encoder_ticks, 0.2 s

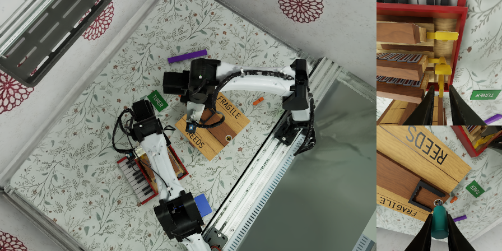R joints 31 118 115 -88 -1 -83, 333 -101 162, 0 0 -100, 92 39 0, 24. L joints -31 132 111 -70 1 -104, 381 74 60, 0 0 -100, 95 -30 0, 27. Camera 219 106 985, 11 -15 -98, -81 -59 0
2395,3395,3352,1047,2034,1109,24,1694,3546,3316,1250,2054,865,27

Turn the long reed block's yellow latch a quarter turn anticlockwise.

2395,3391,3405,1002,2035,1126,12,1693,3548,3334,1228,2049,870,28
